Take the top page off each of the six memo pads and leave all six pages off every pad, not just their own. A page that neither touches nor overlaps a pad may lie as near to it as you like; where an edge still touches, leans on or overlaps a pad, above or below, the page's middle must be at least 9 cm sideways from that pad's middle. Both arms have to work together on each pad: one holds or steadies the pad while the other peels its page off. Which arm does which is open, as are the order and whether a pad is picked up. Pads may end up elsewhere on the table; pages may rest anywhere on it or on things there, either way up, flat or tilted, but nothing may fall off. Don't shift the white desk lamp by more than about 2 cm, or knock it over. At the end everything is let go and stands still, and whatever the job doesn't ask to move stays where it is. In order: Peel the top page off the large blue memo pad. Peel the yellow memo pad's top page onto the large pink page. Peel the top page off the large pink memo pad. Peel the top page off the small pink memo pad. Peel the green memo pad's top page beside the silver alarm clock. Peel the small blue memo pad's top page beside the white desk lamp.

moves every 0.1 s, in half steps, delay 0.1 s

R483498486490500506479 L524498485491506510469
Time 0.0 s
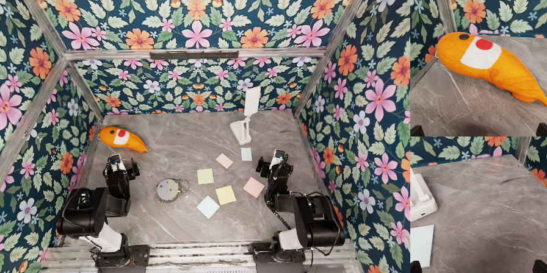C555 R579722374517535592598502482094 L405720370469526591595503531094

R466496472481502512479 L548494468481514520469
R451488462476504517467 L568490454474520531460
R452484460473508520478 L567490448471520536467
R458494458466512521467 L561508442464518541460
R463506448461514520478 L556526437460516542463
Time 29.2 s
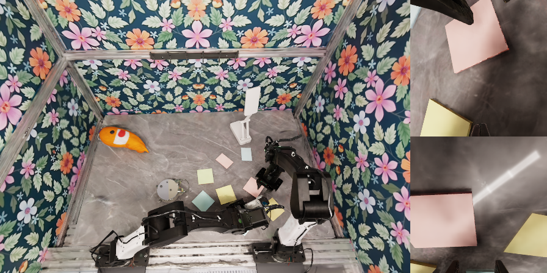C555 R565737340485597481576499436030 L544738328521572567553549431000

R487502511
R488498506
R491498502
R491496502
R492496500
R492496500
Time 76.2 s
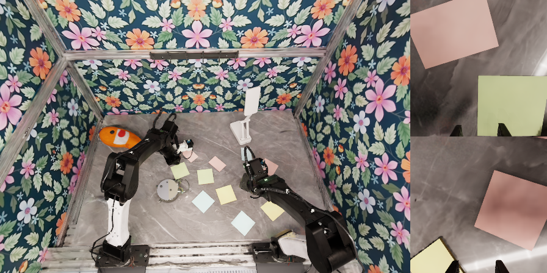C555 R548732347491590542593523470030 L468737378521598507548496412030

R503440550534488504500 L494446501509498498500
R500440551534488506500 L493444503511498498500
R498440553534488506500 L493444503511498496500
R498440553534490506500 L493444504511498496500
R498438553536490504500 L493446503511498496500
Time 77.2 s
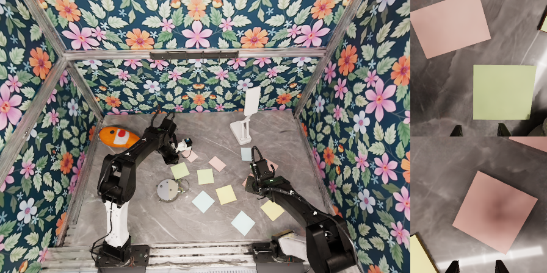C555 R554733345493591540596517480030 L467732376520598506547496412030

R483434558537498511500 L496460507511498496500
R483438558535500510500 L496466507509498498500
R484452550527500508500 L497480503506498499500
R489464540521500507500
R491474531515500506500 L500506500
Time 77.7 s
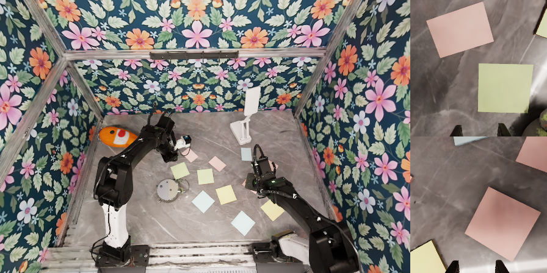C555 R553728349489587549596522482030 L466727377522597511548499412030

R495484519509500504500 L500506500
R498490510 L500506500
R497496503 L500506500
L500506500
L499506498
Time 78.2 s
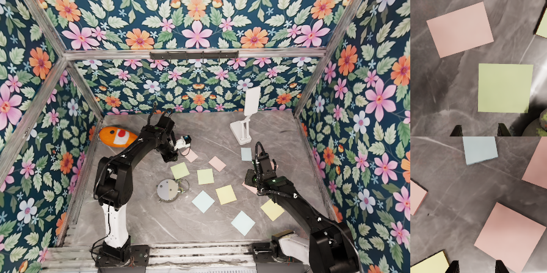C555 R552725353488583554596525484030 L466727377522597511548499412030

L499506498
L499506498
L499506498
R501498513494512507500 L525500500496486493500
R502494527488524516500 L553494502493474486500
R501492539484534523500 L574490507490462479500
R503500540478538526500 L594484509490458473500
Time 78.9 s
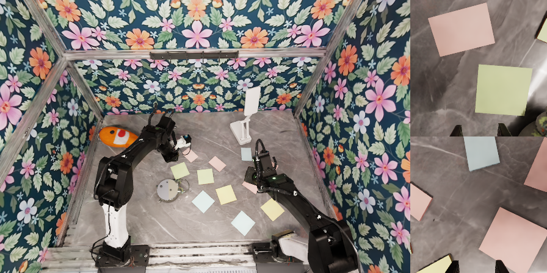C555 R551723356487583554594528479030 L468726377522597511554497416030

R503508531475540527500 L601486517489454469500
R503512530473542529500 L598494519487452468500
R504514528471542528500 L596500518482452469500
R503516530471544528500 L597502516482452469500
R503518530471544528500 L598500519483452467500
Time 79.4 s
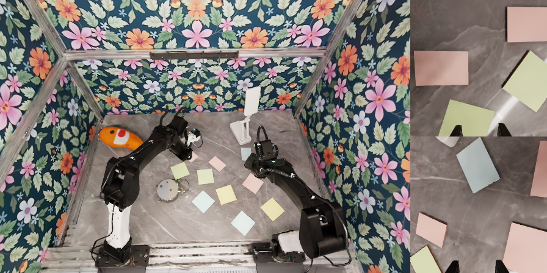C555 R552721366485586549580540455030 L484723378533594513573484434030

R502520527469544528500 L599500517483452467500
R502524527469544526500 L600500521481454467500
R502526527469544526500 L602502521481454467500
R504534526467546525500 L602506521479456466500
R505540524467546525500 L600510521479456466500
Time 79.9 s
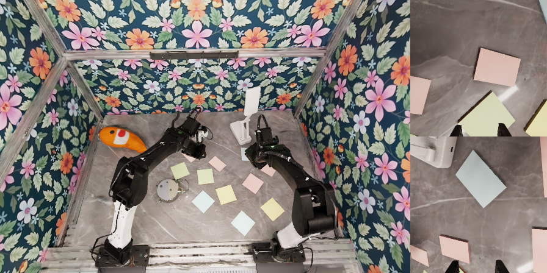C555 R552721376482589543556545430030 L502723380544588515585464461030

R505546522466546523500 L600514521477456466500
R504550517466546523500 L599518523477456466500
R503556513466546521500 L597526523477458466485
R504560509466548521500 L595532522477460466485
R503560505467546519500 L588538520477462468476
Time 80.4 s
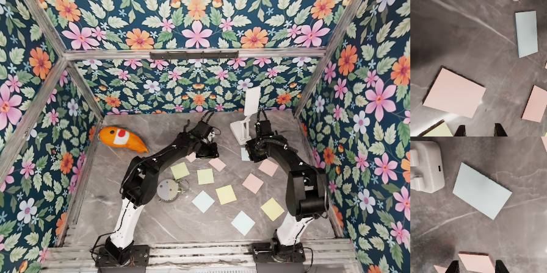C555 R552725383480591536532541415030 L516727381553583516585448487020

R503556503469542518500 L577536520480466471485
R504550501472536514500 L565528521484472472500
R505540495477526511500 L549514520491482477500
R504538491478522507500 L543512518492486480500
R505538489480518508500 L538518515493488484500
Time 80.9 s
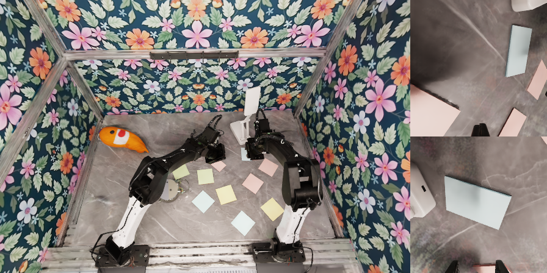C555 R552731386478592531511534407030 L525733383560578518577438509000

R504538491480518506500 L539524511493490486500
R505540489480516506500 L537526509493492488500
R507538489481516504500 L535524508494494488500
R505538489481514504500 L533518510494494488500
R507538489481514504500 L533516510497494487500
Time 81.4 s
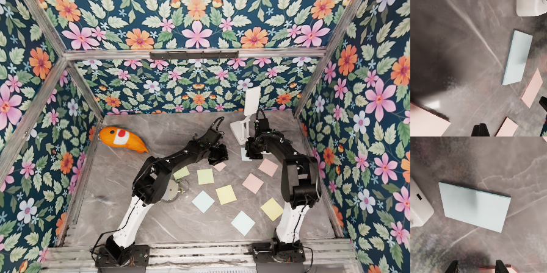C555 R551733387477593530502531405030 L529736384563576518573435519000

R505538487481512504500 L533514510497496487500
R506536483481510502500 L527512508500498490500
R506532481484508500500 L521512507499500494500
R506530481484506500500 L517512506
R506530481486504499500 L516514504
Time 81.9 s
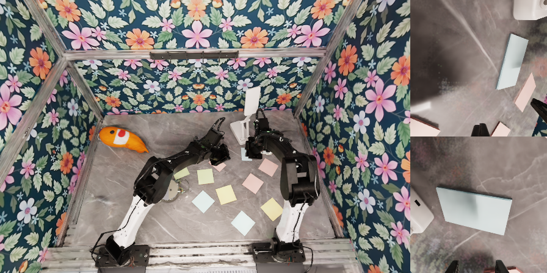C555 R551734388476593528498529404030 L531736384565573519570432523000

R506530483486504499500 L516514504
R504526482488504499500 L514512503
R503518486490502500500 L510504502
R504508491 L507494504
R503504497 L503492503
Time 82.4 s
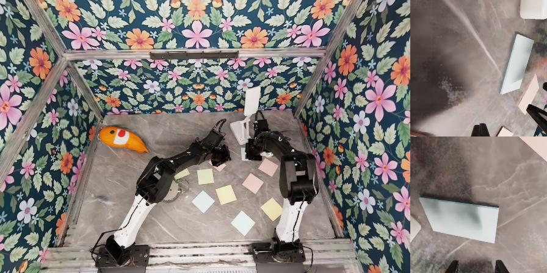C555 R552737386477595523496523403030 L533739385566573519569432522000

L501494502
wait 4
R506514501
R515532499
R515540499
R511544496
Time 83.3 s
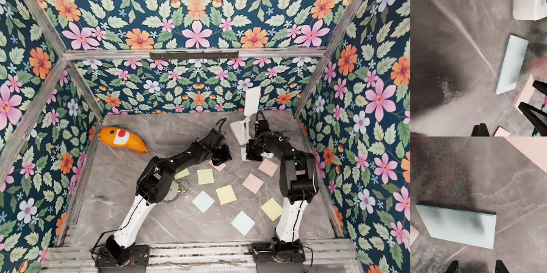C555 R553739386477595523495522403030 L533738385567572519569431522000

R503532495
R499518496
R499510496
R499508494
R500510492
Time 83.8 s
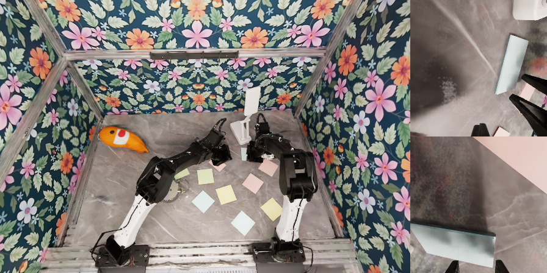C555 R554743386477595523494522403030 L533738385567572519569431522000

R500510490
R500508492
R499502496
R498498501502500499470
R498498501502500500470
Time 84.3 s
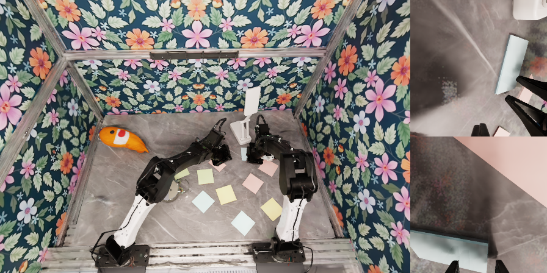C555 R554744385477595522495522403022 L533738385566572519569431522000

R500496500502500500488
R500496500500500500493
R500496500500500500493
R500494500500500500493
R500468502
R499442504
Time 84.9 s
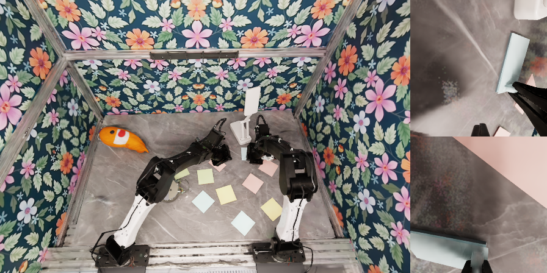C555 R554745385477595522496522403008 L533738385566572519569431522000

R500420518
R501402533
R500416535
R500442525
R501468513
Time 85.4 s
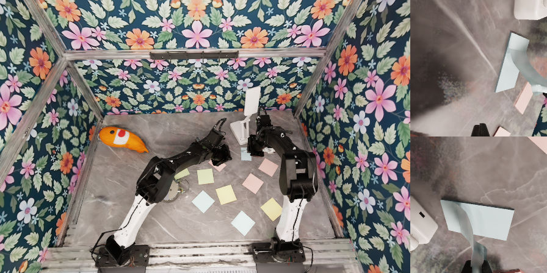C555 R554733391477594524496524403008 L533738385566572519569431522000

R502482509
R502490511
R503496515
R503502515
R503502513
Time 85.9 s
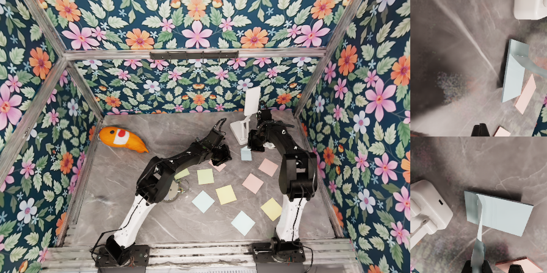C555 R554728393477594524496524403008 L533738385566572519569431522000

R504504509
R503504505
R503506505
R503506505
R505506505
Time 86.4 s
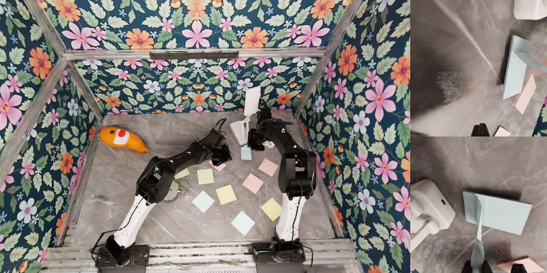C555 R554728394477594523496523403008 L533738385566572519569431522000

R505506505
R503504505
R503502503
hold
hold
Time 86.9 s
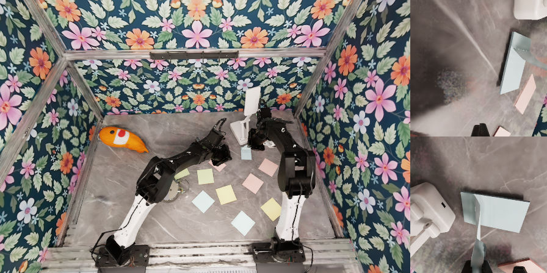C555 R554728395477595523496522403008 L533738385566572519569431522000

hold
hold
hold
hold
hold
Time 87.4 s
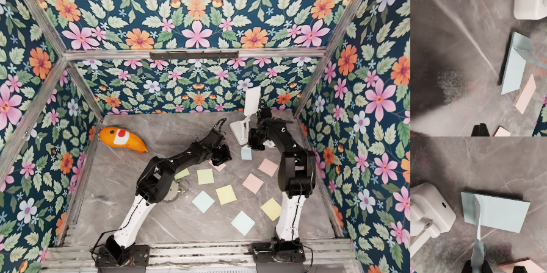C555 R554728395477595522496522403008 L533738385566572519569431522000

hold
hold
hold
hold
hold
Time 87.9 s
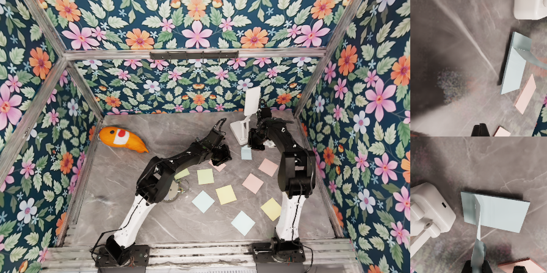C555 R554728395477595522496522403008 L533738385566572519569431522000

hold
hold
hold
hold
hold
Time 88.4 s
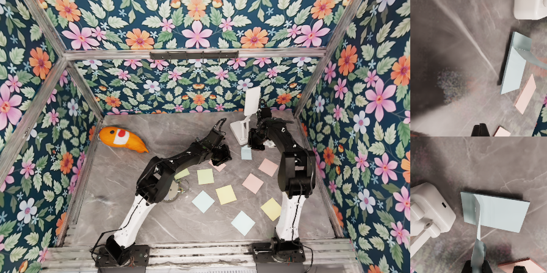C555 R554728395477595522496522403008 L533738385566572519569431522000

hold
hold
hold
hold
hold
hold
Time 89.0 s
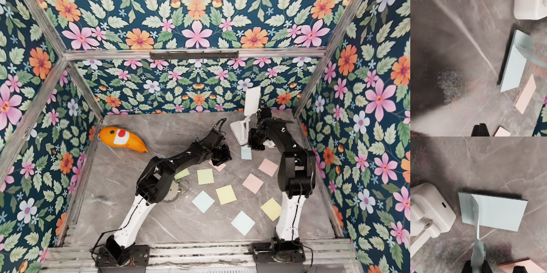C555 R554728395477595522496522403008 L533738385566572519569431522000

hold
hold
hold
hold
hold
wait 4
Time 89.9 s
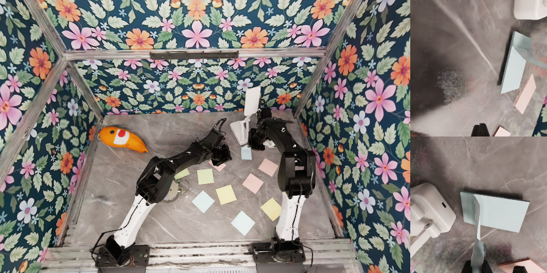C555 R554728395477595522496522403008 L533738385566572519569431522000

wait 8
R485500486 L512502503
R469500472 L521506505
R456502459 L533508510
R448494451 L540512511
R457484472506502499493 L541528509
R477482495510504500493 L534540506493498503500
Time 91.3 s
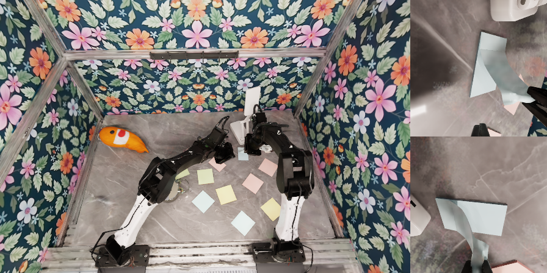C555 R549733389476595518497518402008 L538735386568570520568429519000

R496486518510506500493 L531544507493498504500
R500488527507504497493 L531540507493496504500
R501490521505504497493 L535538510495496503500
R503492515 L536538506493496503500
R504502499 L520550503493498503500
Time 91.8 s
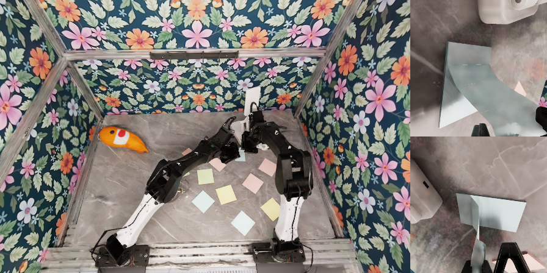C555 R546730393475594524497524403008 L545738389568570520568429518000

R503504497 L503560497493496504500
R503504497 L491562494493496504500
R503504497 L489560495493496504500
R503504497 L494544501
R503504497 L501526504
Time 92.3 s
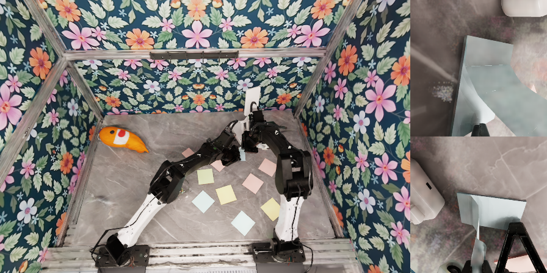C555 R547730393476594524496523403008 L545744387566573518570431520000

R501488496 L503524505
R501472496 L501526504
R499458498 L501526502
R500450500 L501526502
R499444498 L500526502
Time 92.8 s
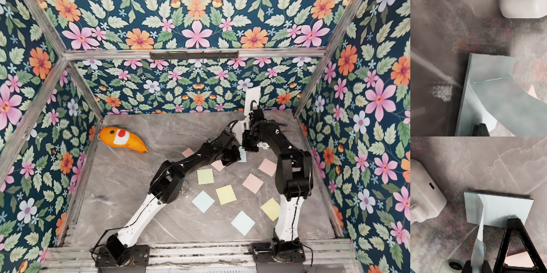C555 R547728393477595523495522403008 L545744388567572519569431520000

R499442496 L498524501
R499444496 L498520500
R499448494 L497518497
R526462496500508502493 L495518495
R549470501501518502493 L493518494
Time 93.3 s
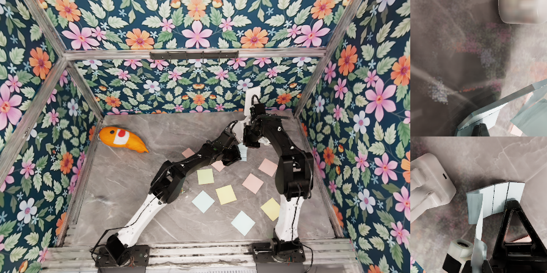C555 R547720393478595522495522402008 L546745389568570520568429520000

R569480506501526502493 L495490495
R582482509504532501493 L499464496
R580492508504534501493 L492444492
R572500506504532501493 L485424492
R564514507506532501493 L487412495
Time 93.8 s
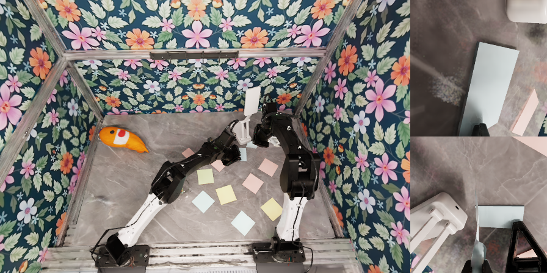C555 R561721395482595524478520404008 L545745388566573518570432522000

R561522510508532500493 L489400495
R547534527508524500493 L480380489508502500514
R536536549510514500493 L471356491514502501510
R520524548510506500493 L478358499517502498517
R517538551508502500493 L467354499521504499509
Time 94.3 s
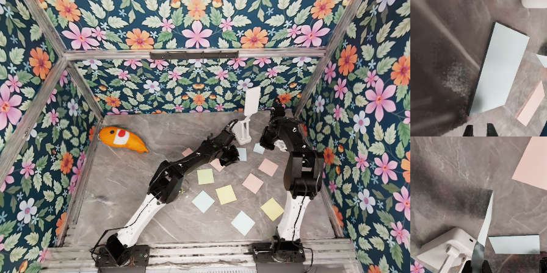C555 R571729399486595527463520409008 L541739384560578515574438525014

R519544552 L456364496520504501506
R524544565506500499493 L435380487519504505511
R529548570506500499493 L425384487521502505510
R525544559506498499493 L421394488523504505506
R522538548506498499493 L421404488526504504500
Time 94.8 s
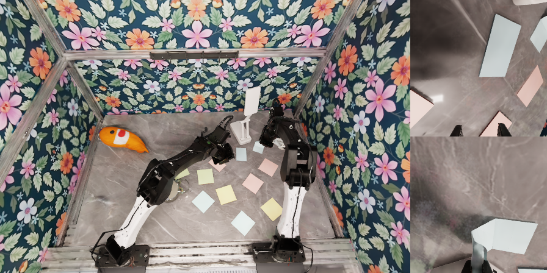C555 R574739408487595527461520410008 L530731380555582516579443524029

R513514532506496499523 L423416488526504504500
R511504523504496499523 L423426488528504504500
R508474510502496500518 L426428493528506502500
R506440508 L427428495531506501500
R505446503 L455424506528506496500
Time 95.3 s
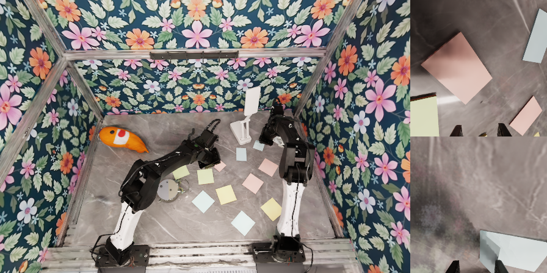C555 R575741413487595529461522410030 L513731374545587518585452522030

R504452491 L461428507528506496500
R501464478 L468432507528506496500
R502458476 L459440499525504498500
R504456484 L470436505524504495500
R503448488506496499500 L478432513524504493500
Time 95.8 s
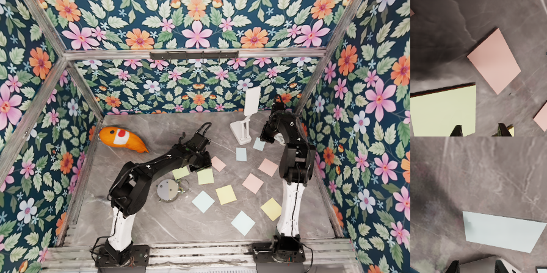C555 R576737412486595526461519410030 L503732370541589521588456519030

R502442490508496500500 L482434514524504493500
R502440490508496500500 L481438510522504495500
R503442488508496500500 L484438509522504495500
R503446488506496499500 L485436511522504493500
R503450488506496499500 L486438509522504493500
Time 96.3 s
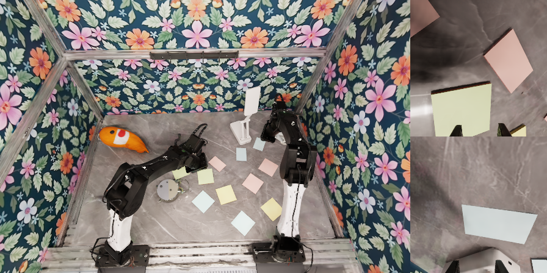C555 R576734411486595527461520410030 L499732370539590522589457517030

R503452488506496499500 L485438511520504492500
R504450491508496500500 L489438512520502492500
R504452493508496500500 L495436513520502492500
R503456495508496500500 L499436514521502490500
R503460495506496499500 L503436515519504490500
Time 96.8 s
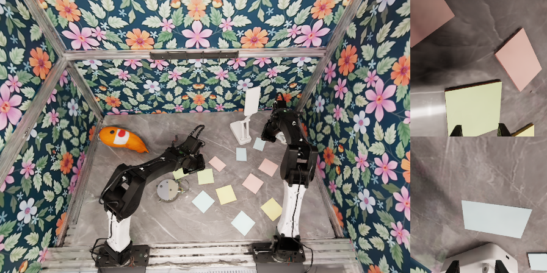C555 R576732410487595527461520410030 L496732369537590524590459517030

R503462495506496499500 L503436515519504490500
R503462495506496499500 L503434515519504490500
R502464499508498500500 L503434515519502490500
R500476498 L503440513517502490500
R499492498 L504456509512502493500
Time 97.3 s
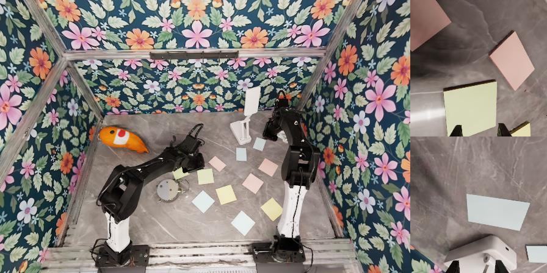C555 R576726409487595530463523410030 L496727370540587528588455514030

R498508500 L503478505507502497500
R498512501
R499508504 L500506498
R499506504 L500504498
R499506504 L500504498
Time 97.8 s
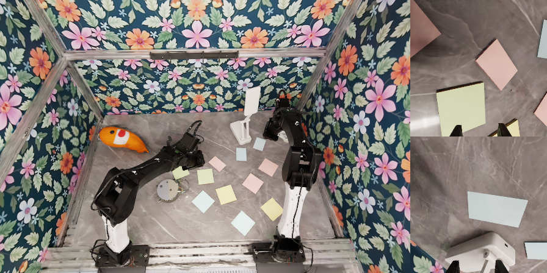C555 R576726409487595530463523410030 L496724371542586531588453511030

R500506502 L500504498
R500506502 L500504498
R500508502 L500504498
R500508500 L500504498
R500506500 L500504498
R500506500 L500504498
R500506500
R500506500
R500506500
R500506500
R500506500
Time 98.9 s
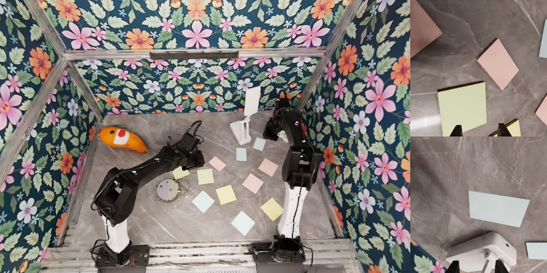C555 R576726409487595530463523410030 L496724371541586531588454511030

hold
hold
hold
hold
hold
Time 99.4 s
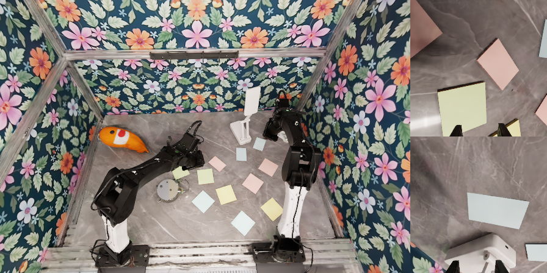C555 R576727409487595529463523410030 L496724371541586531588454511030

hold
hold
